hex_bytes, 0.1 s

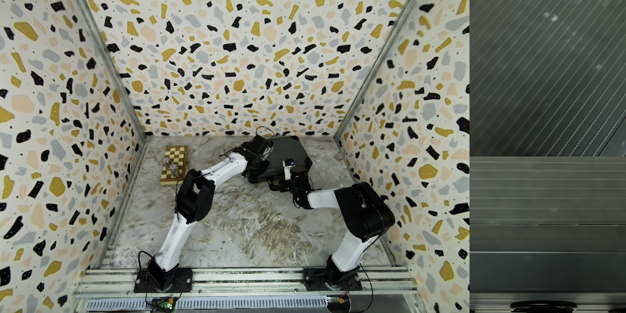R 252 818 563, -15 59 80, 98 -1 19, 26. L 139 759 594, 38 80 47, 78 0 -63, 0. Camera 877, 1 76 65, 100 -2 0

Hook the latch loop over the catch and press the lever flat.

80F8018087FD7377FFC80803804802800800800FFF
